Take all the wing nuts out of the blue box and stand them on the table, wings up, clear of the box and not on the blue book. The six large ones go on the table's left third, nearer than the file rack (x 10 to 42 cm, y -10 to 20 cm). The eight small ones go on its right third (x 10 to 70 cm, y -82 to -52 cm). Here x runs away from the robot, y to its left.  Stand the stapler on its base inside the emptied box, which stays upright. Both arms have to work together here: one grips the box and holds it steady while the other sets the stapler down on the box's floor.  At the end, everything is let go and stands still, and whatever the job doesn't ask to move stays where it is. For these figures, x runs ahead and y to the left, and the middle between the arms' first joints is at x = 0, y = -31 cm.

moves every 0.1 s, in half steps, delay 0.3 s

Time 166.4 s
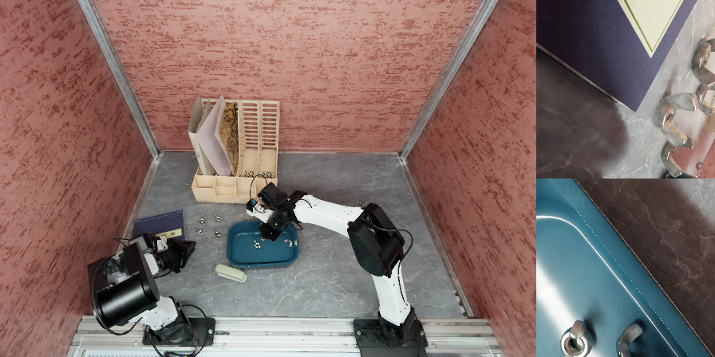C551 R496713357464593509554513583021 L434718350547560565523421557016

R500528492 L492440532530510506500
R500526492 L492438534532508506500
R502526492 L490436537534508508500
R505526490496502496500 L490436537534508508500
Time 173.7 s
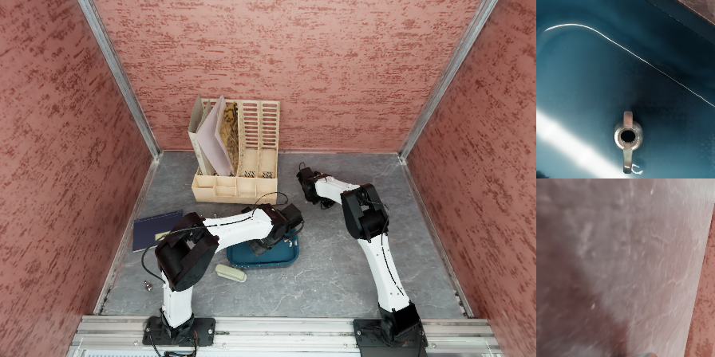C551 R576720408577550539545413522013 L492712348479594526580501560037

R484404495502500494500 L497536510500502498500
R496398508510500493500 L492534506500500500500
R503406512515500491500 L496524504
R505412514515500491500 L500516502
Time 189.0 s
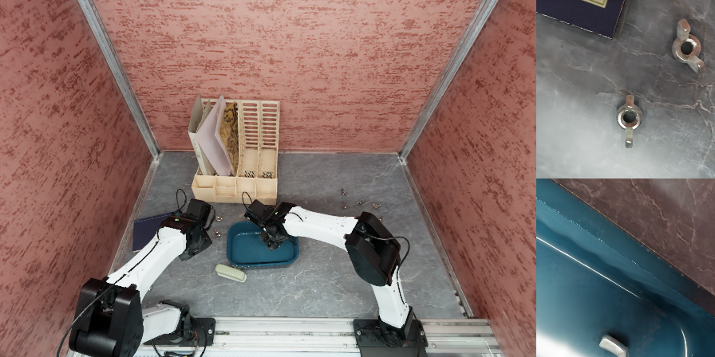C551 R507713354503594533577476560020 L439705342481595526582501557034

R513540489492496492500
R513540487492498492500
R511536489492498492495
R506524492494498494495
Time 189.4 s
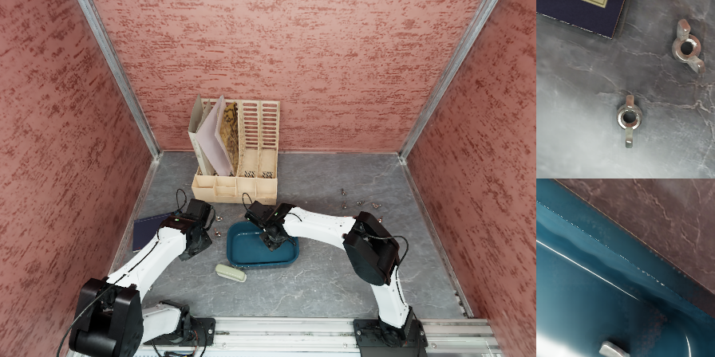C551 R507714354503594533577476560020 L439705342481595526582501557034

R502510494496498498494
R500500496498500500494
R500498498498500500495
R500498498500500500495
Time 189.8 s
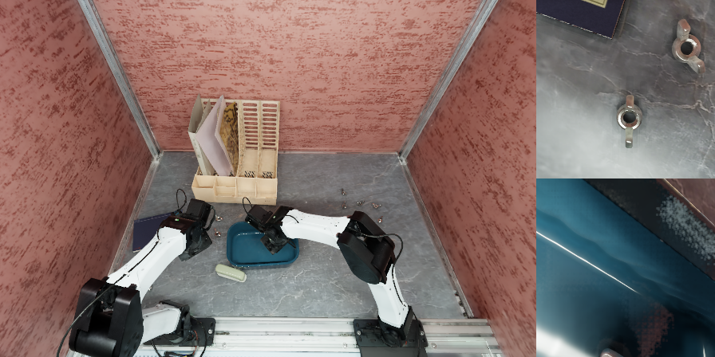C551 R508719353507595530575475561015 L439705342481595526582501557034

R500498498500500500495
R500498498500500500495
R500498498500500500495
R500498498500500500495
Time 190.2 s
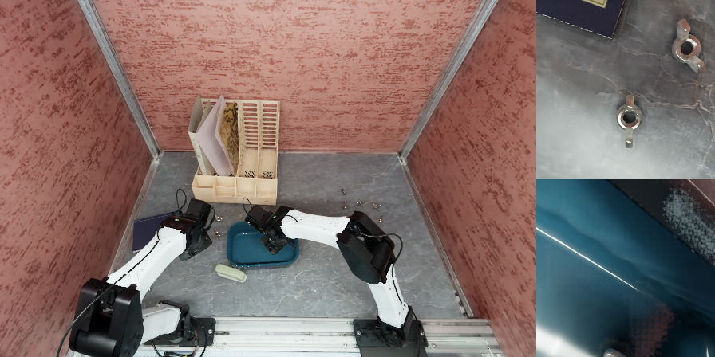C551 R508719353507595530575475561006 L439705342481595526582501557034

R500498500500500500507
hold
hold
hold
hold
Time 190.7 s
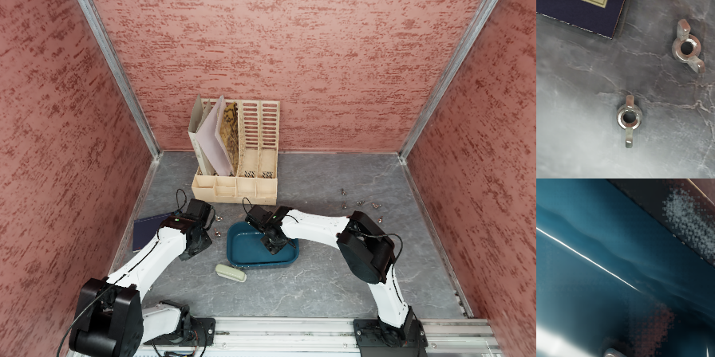C551 R508719353507595530575475561006 L439705342481595526582501557034

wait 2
R504484496498500498500
R510472493496500496500
R515452487494502494500
R513434485494502496500
R501394478494506504500
R496364470493508512500
R529364482480534537500
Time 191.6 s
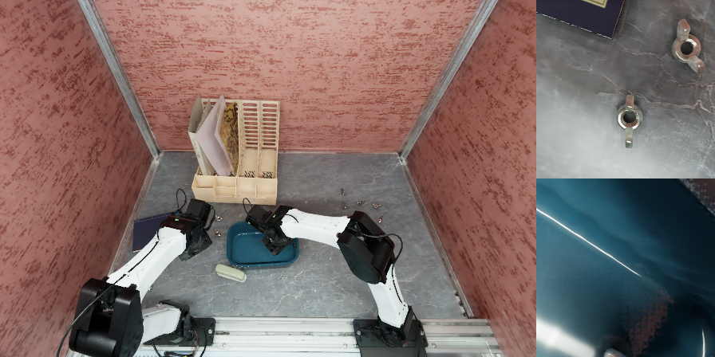C551 R510718352510596527574475562006 L439705342481595526582501557034

R566380494467558558500
R617420513460576572500
R643454526459582578500
R641480524467576584500
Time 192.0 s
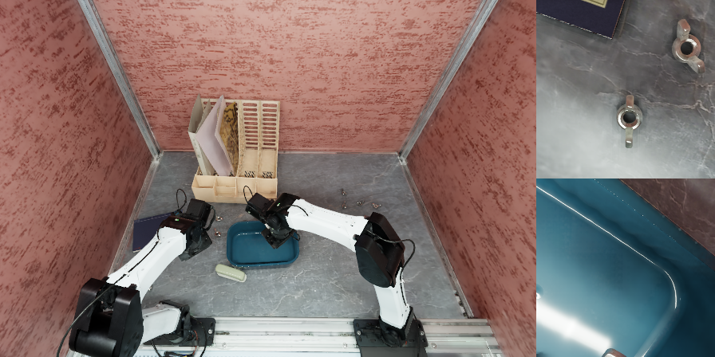C551 R511701350502598521580486558006 L439705342481595526582501557034

R623486529481570591500
R620486539499566594500
R623482549513566595500
R631488556529562590500
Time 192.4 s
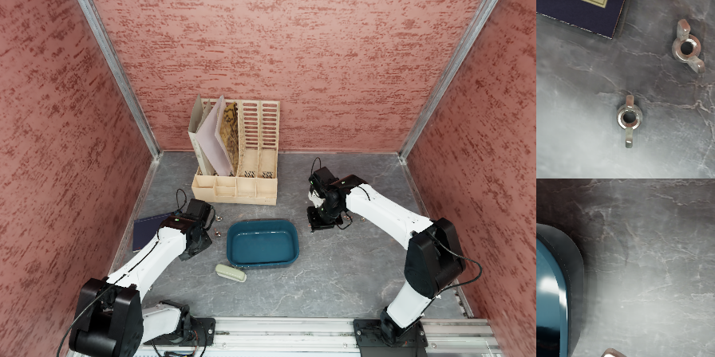C551 R537695354480598507596519519006 L439705342481595526582501557034

R637490562541560585500
R635510556550554571500
R635524552555552559500
R594554537542536540500
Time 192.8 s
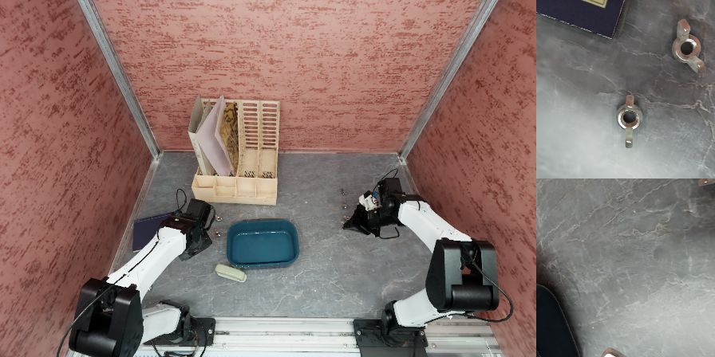C551 R569700358445580525574560471006 L439705342481595526582501557034

R559572527531522526500
R521558521521506511500
R507542516516500505500
R501522514512498505500
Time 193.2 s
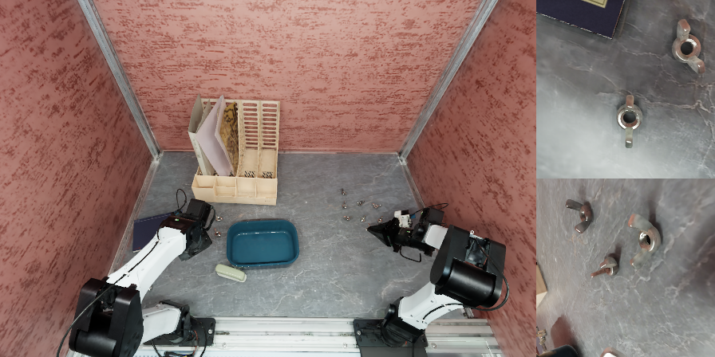C551 R590712360440559554543581460006 L439705342481595526582501557034

R498518508508498504500
R498512502506500504500
R498512498
R500512496
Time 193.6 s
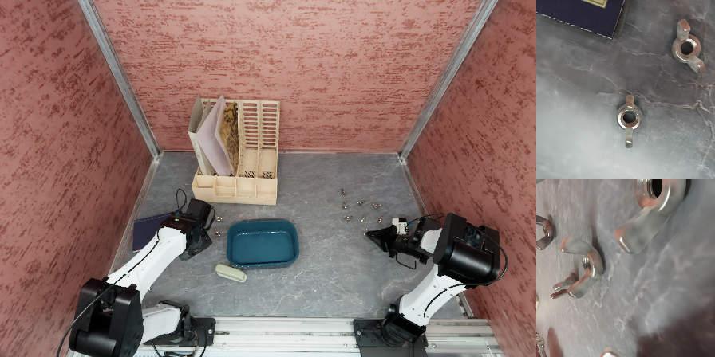C551 R591720361438554557539584462006 L439705342481595526582501557034

R500512496
R500512496
R500512496
R500512496
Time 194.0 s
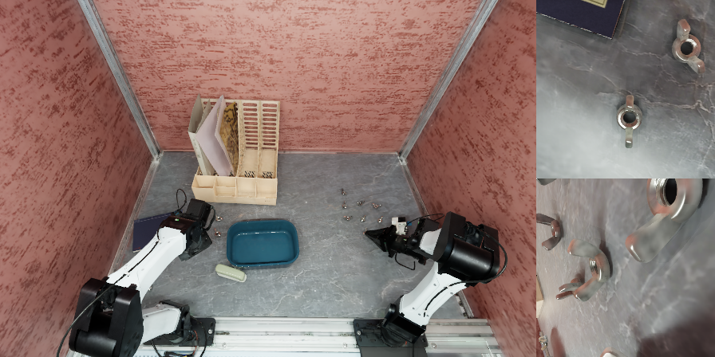C551 R591720362437552558538586465006 L439705342481595526582501557034

R500510494
R500510494
R500508494
R500508494
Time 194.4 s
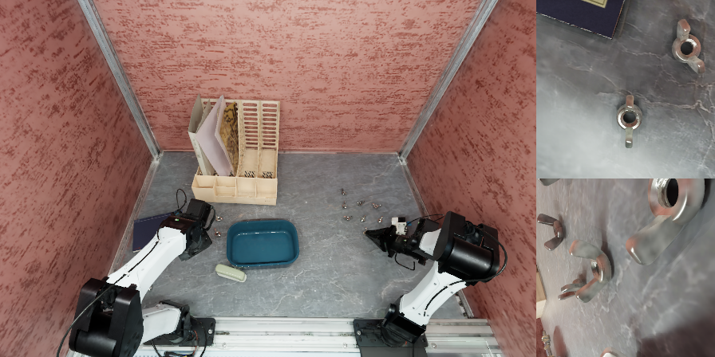C551 R591720362437550559537586466006 L439705342481595526582501557034

R500508494
R500508496
R500508496
R500508496
R500506496
R500506496
R500506496
R500506496
R500506496
R500506496
R500506496
R500506496
R498502494496500500514
R497496490494498500508
R499492480496496504500
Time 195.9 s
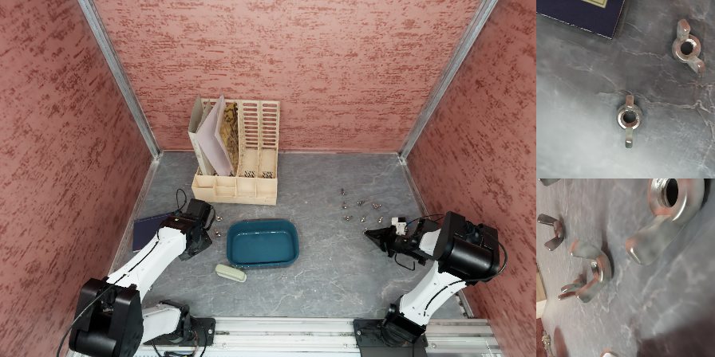C551 R591720362437550559537586466006 L439705342481595526582501557034

R508498464492494502500
R513482455492496504500
R519468451490498505500
R518440463494498504500
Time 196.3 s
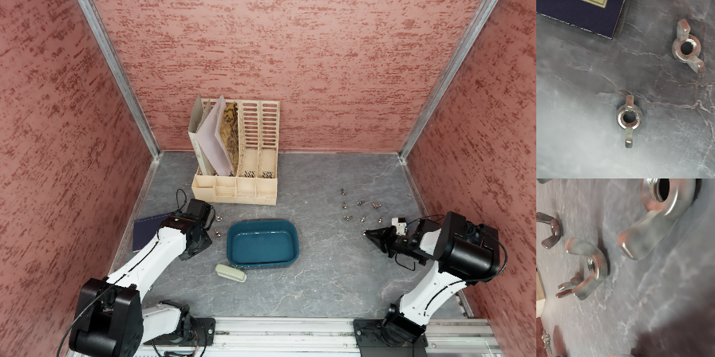C551 R591721361436551558537586465013 L439705342481595526582501557034

R517410481502498500500
R520400507516496495500
R522396529530496494500
R516418535532496496500
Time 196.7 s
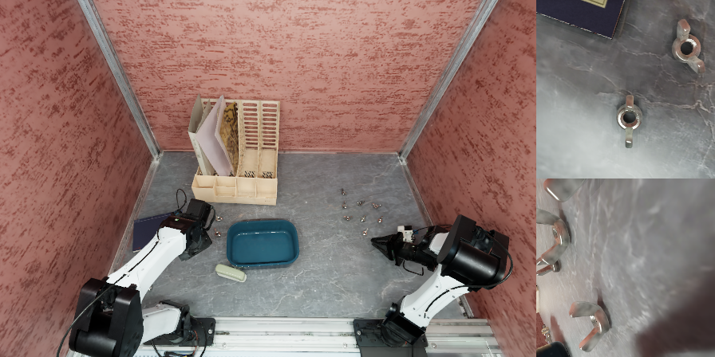C551 R595720353436556553534582454013 L439705342481595526582501557034

R508434531530496500500
R504440530530496502500
R506440532530496500500
R508440535532496500500
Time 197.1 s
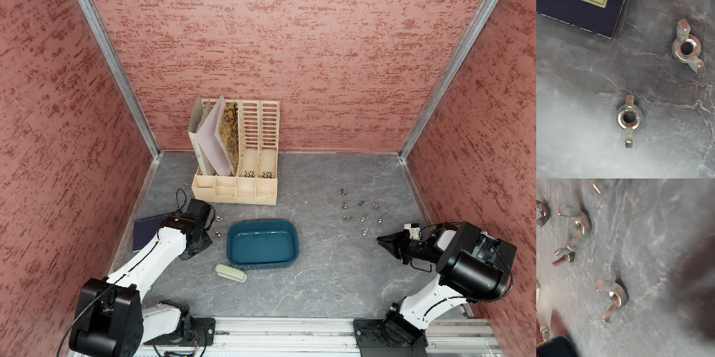C551 R597714352438560552537580452013 L439705342481595526582501557034

R508438537532496500500
R506442534530496502500
R500454526524496505500
R495472514518498507500
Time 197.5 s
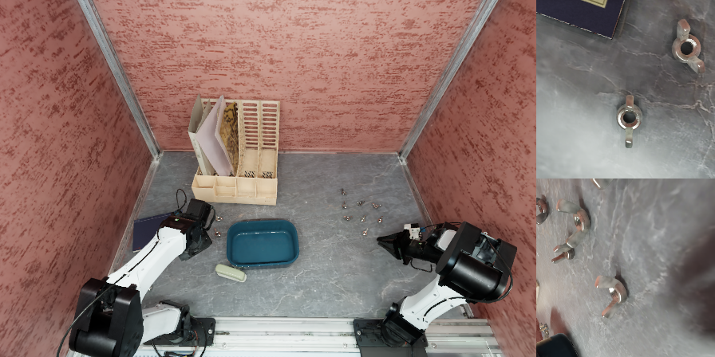C551 R597714351438560551537579452013 L439705342481595526582501557034

R494484508512498509500
R494490504506500506500
R496496502
hold
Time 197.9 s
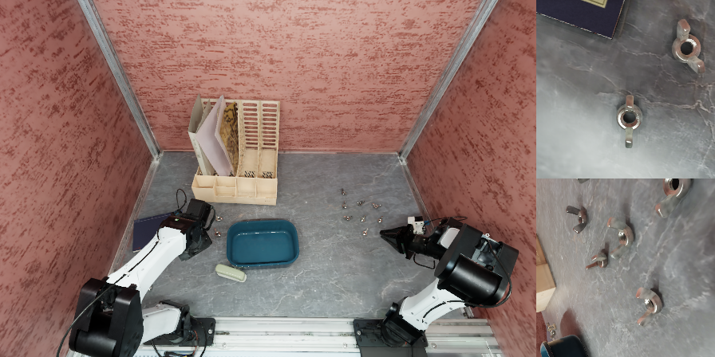C551 R598708355438555557539584462013 L439705342481595526582501557034

hold
hold
R498504498
R498504498
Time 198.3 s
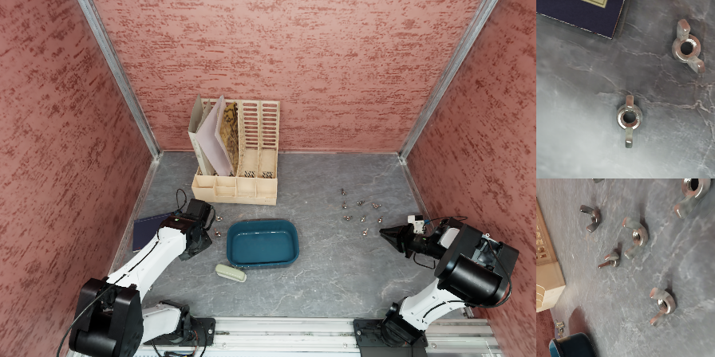C551 R598706356437552558537586464013 L439705342481595526582501557034

R498504498
R498504496
R498504496
R498502498
hold
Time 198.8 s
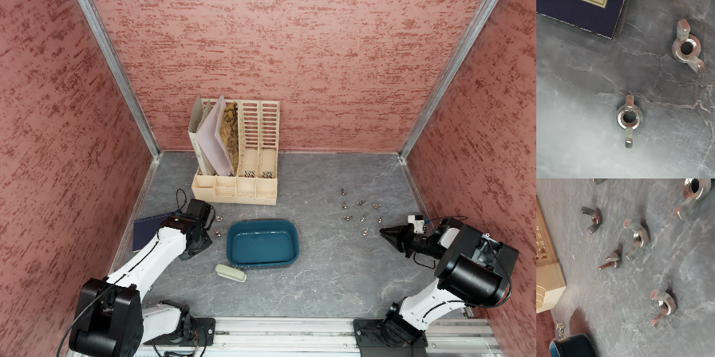C551 R598706356437552558537586464013 L439705342481595526582501557034

hold
hold
R490504495494498494522 L508500502500524502520
R480506491487496489522 L516498503502550502520
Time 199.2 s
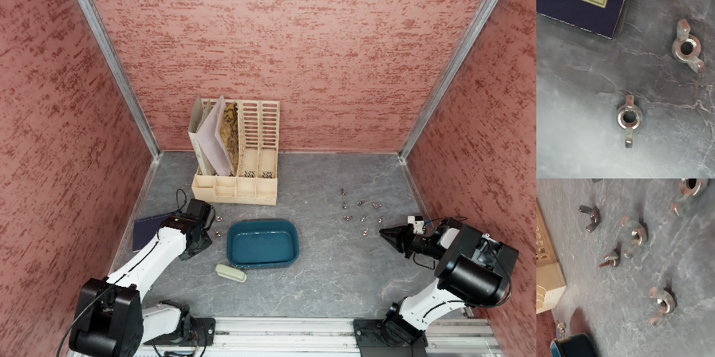C551 R598707356437552558536586463013 L439705342481595526582501557034

R451504483481490481511 L526496496506590502511
R429502480475486475500 L533496486508618502500
R403498472472480466500 L537494476514638501500
R393494472470480460500 L540494474516646499500
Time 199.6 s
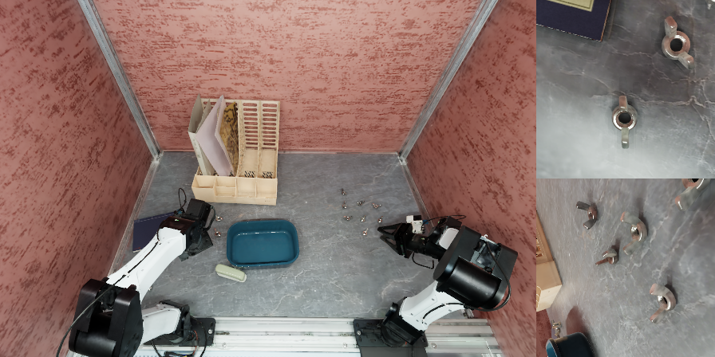C551 R596706355438555556540584462034 L440705342483594529589502546054

R391494472473478454500 L542494470518650495500
R393496472477478453500 L544494470520654493500
R399492476483478449500 L544494464521652491500
R403482488491478447500 L545494457521652487500
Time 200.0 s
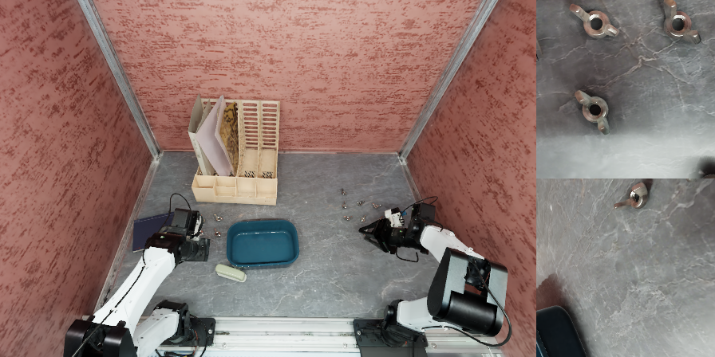C551 R577703352440569540560572465034 L443704338504593538599501488054

R402474494499476446500 L543492454517650485500
R402474496503474446500 L540484458515646481500
R400478498505474450500 L536476466515640477500
R402484500509474454500 L532474464511634475500
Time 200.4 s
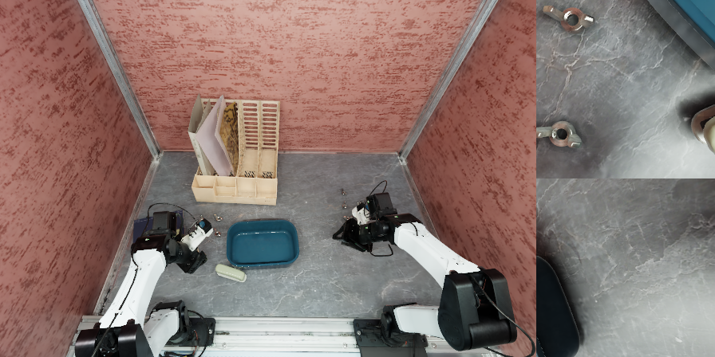C551 R555700346451584523581554478034 L445704333530591530571500429054

R417500509510482467500 L528478466505612474500
R431516516509486477500 L526480469499592476500
R463530518505496484500 L523482475499564480500
R481534517503500488500 L521484483497544482500
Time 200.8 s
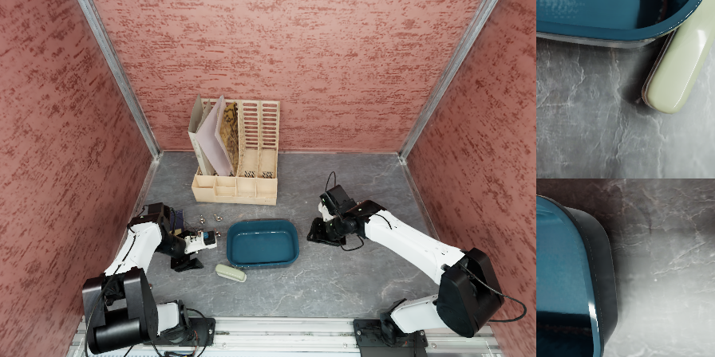C551 R533695343464592517593537500034 L446704331547588505512499401054

R491518520504502494500 L519484483497526486500
R491508520506502496500 L517486483495514488500
R493506518506502498500 L513488481493506488500
R495506516506502496500 L513490483493504490500
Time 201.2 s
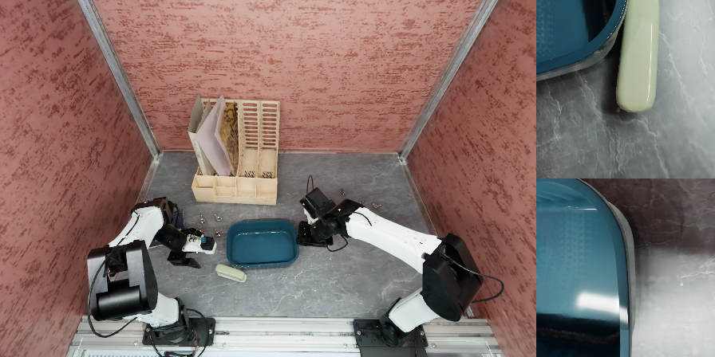C551 R527699343470594515595530505034 L447703331550586490480501402054

R495506516504502496500 L513490483493502490500
R495508514 L513490483493502490500
R495504512 L511490487493500490500
R495498512 L511492491494500492500
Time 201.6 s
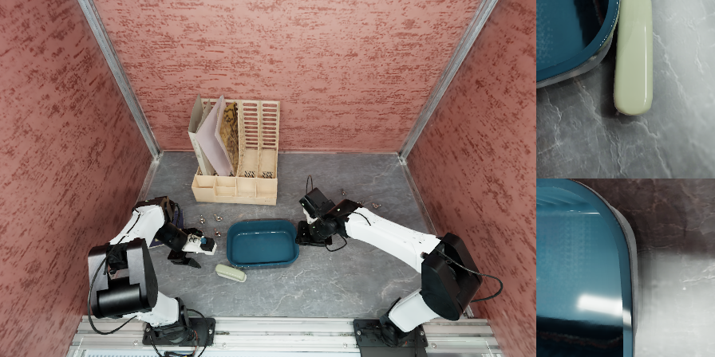C551 R527699343469594515595530505034 L448703331550586489476501403054

R495494510 L506494494496500494500
R496494508 L502496500
hold
hold
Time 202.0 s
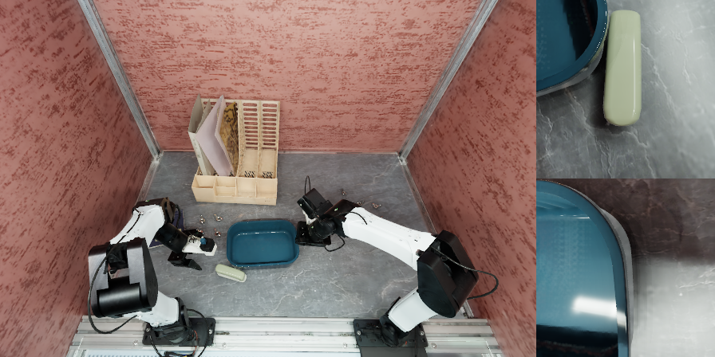C551 R527700345472594516596528504034 L449702329553584486476499403054

hold
hold
hold
R494508504502500502500 L507520512506498504495
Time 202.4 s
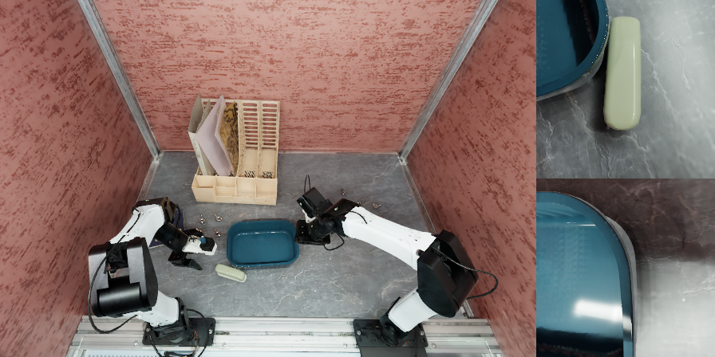C551 R526700345471594517596528504034 L449701329554583486476499403054

R489516509504500504500 L517538525510494509495
R485526511 L533560522512494509493
R486538507 L541574512508494508500
R490548501 L540574504506494506500
R494552498 L536568504506492504500
R498548496496500498500 L528558506504492502500
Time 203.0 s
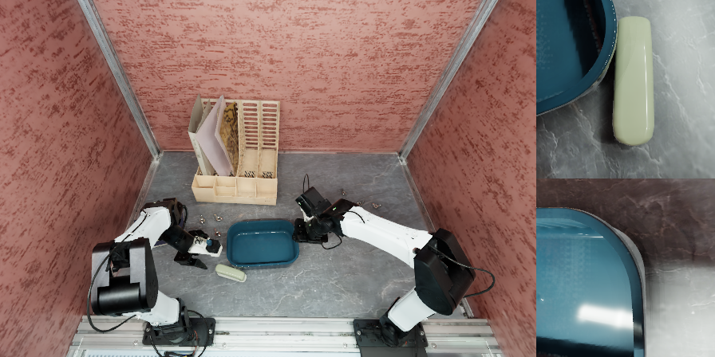C551 R524701348469593520595530505034 L453706329552584486474501403047

R500544494496500496500 L522550503504492500500
R502532492 L518540501502494500500
R507522490 L516536493498496500500
R509516490 L512524495
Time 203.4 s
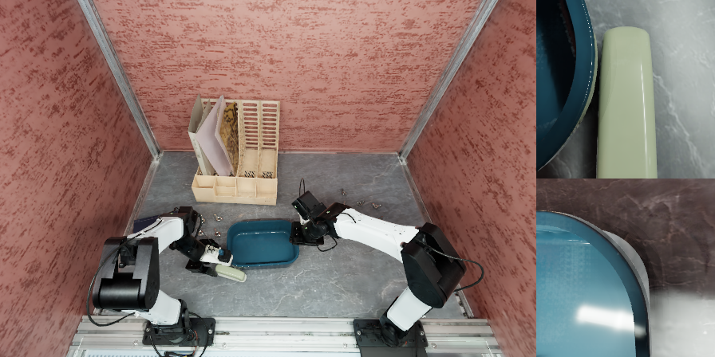C551 R523707348470593519595530505034 L459716327550585485473499404046

R509514490 L508516498
R511514491496500498495 L504510502502494500500
R511514489496500498495 L502508500
R509512490496500498492 L502508498
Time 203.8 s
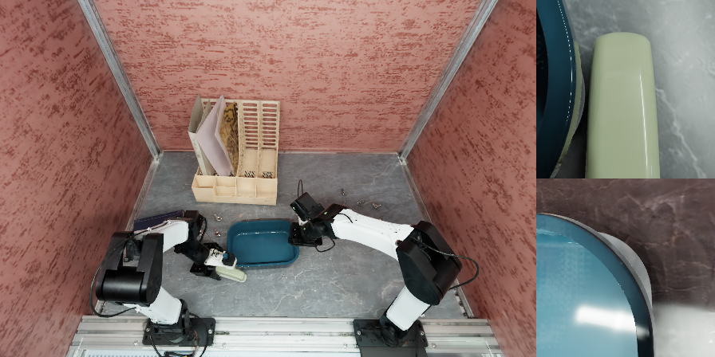C551 R522709348470593519595530505034 L461720326550585484473498404046

R506506494498500498492 L502508498
R502502498500500500492 L502506500
R502500498500500500492
R502500498500500500492
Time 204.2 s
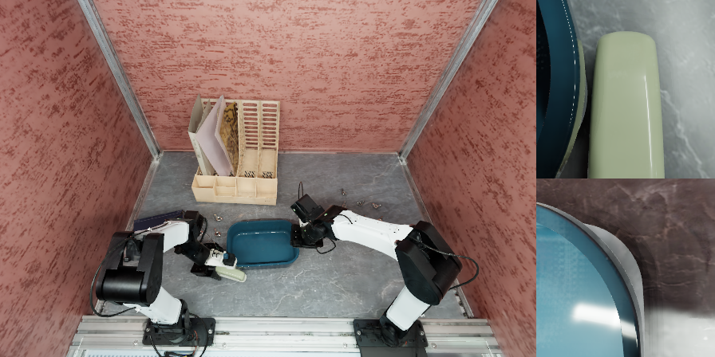C551 R523710347471594518596529505026 L461720326550585485474498404046

R500498502500500500492
R500498502500500500493
R500498502500500500495
R498498500500500500495
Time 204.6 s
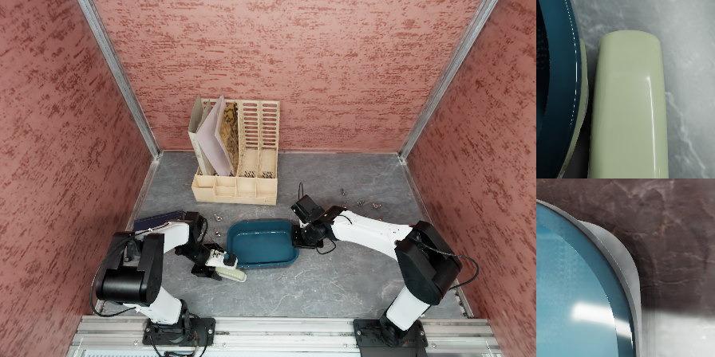C551 R523711347471594517596528504013 L462721326550585486475499403046

R498498500500500500495
R500498500500500500495
R500498500500500500495
R500498500500500500506 L500498498500500500495
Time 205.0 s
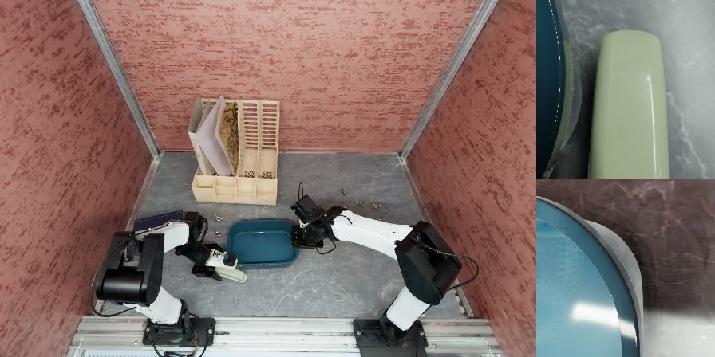C551 R523711347471594517596528504007 L462721326550585486475499403046

L500498498500500500495
L500498498500500500492
L500500498500500500492
L500500498498500500492
L500500498498500500492
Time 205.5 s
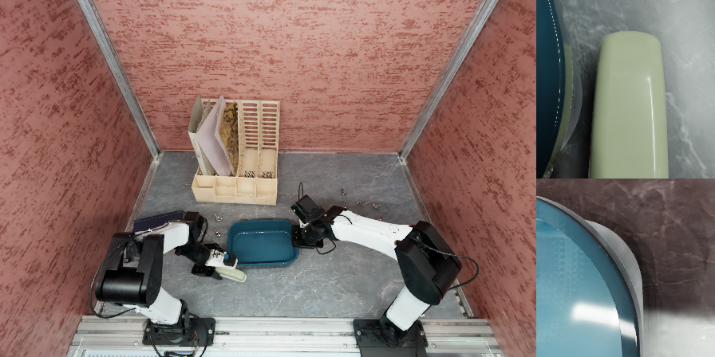C551 R523711347471594517596528504007 L462721326550585486475499403040

L500500500500500500492
L500500500500500500492
L500500500500500500492
L500500500500500500495
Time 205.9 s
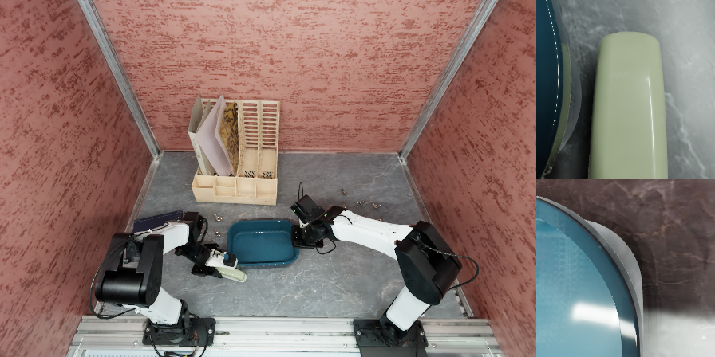C551 R523711347471594517596528504007 L462721326550585486475499403029

L500500500500500500495
L500500500500500500506
hold
hold
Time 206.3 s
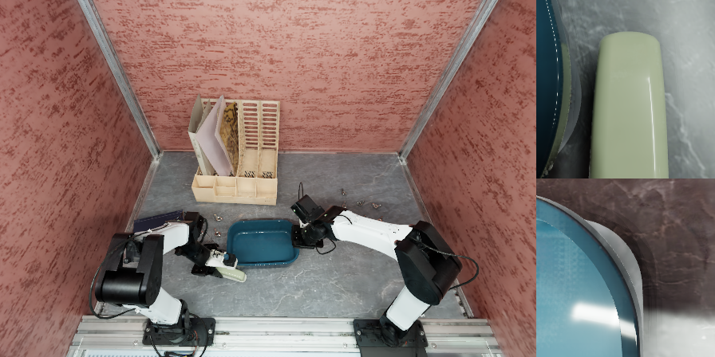C551 R523711347471594517596528504007 L462721326550585486475499403028

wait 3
L497486486494500500500
L496474472490502501500
L494452470492502502500
L493436476
L496438494502500500500
L496450508506500500500
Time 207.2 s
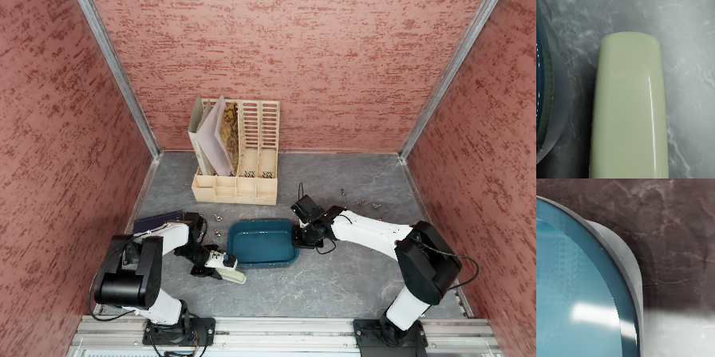C551 R523711347471594517596528504007 L462719324550585484475497403029

L498470508
L498484506
L498490506
L496490508
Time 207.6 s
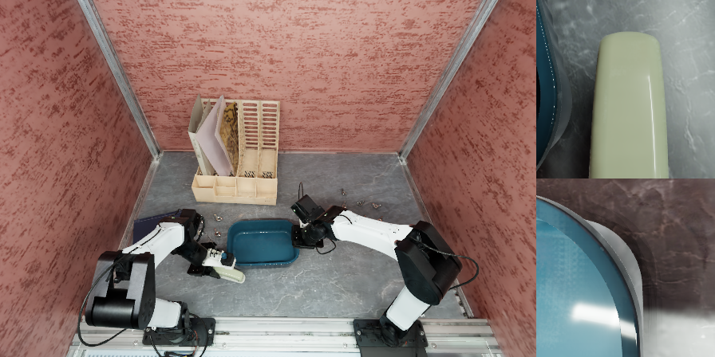C551 R523711347471594517596528504007 L461711323550585485475498403029

L495490510
L497490510
L497492510
L498496506
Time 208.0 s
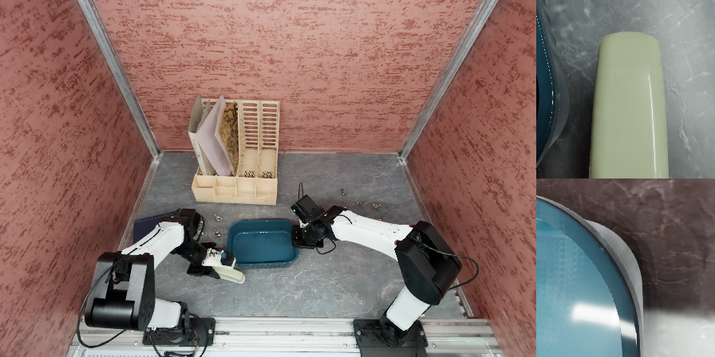C551 R523711347471594517596528504007 L461711322550585484475497403029

hold
hold
hold
hold
